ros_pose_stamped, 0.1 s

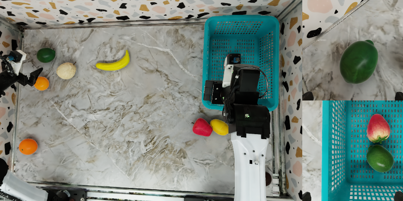R 462 -324 173, 43 2 -90, -3 -100 -3, 94. L 573 439 87, 69 -28 -67, -55 -80 -24, 94. Camera 361 -167 854, 7 12 -99, 1 -99 -12
right_pose: {position: {x: 0.4625, y: -0.3240, z: 0.1727}, orientation: {x: -0.975, y: 0.019, z: -0.220, w: 0.013}}
right_gripper: {position: 0.0938}
left_pose: {position: {x: 0.5725, y: 0.4390, z: 0.0872}, orientation: {x: 0.855, y: -0.320, z: 0.409, w: 0.010}}
left_gripper: {position: 0.0938}

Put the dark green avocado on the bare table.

right_pose: {position: {x: 0.4531, y: -0.3458, z: 0.1710}, orientation: {x: -0.983, y: 0.046, z: -0.178, w: 0.000}}
left_pose: {position: {x: 0.5750, y: 0.4342, z: 0.0743}, orientation: {x: 0.847, y: -0.364, z: 0.380, w: 0.079}}
